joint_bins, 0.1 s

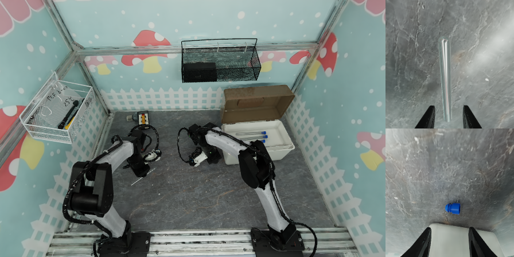R joints 39 131 109 -74 16 -71, 357 -80 52, 9 -29 -95, 94 34 -2, 41. L joints -7 97 62 -56 0 46, 285 271 56, -2 0 -100, -78 -62 1, 34. Camera -108 29 884, 62 0 -78, -1 -100 -1

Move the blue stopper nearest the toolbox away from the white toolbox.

128 130 124 133 128 128 113 128 128 128 128 128 128 92
